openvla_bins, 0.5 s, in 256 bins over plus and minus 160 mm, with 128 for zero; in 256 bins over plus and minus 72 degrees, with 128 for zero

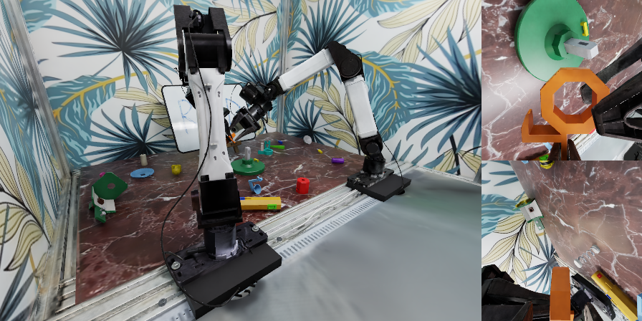R -25 -98 782, -66 68 -33, 63 73 25, 39. L -40 -79 739, 55 68 49, 74 -66 8, 4. Camera 349, 0 -93 -36

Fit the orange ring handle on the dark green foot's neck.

128 128 128 128 128 128 0 128 128 128 128 128 128 0
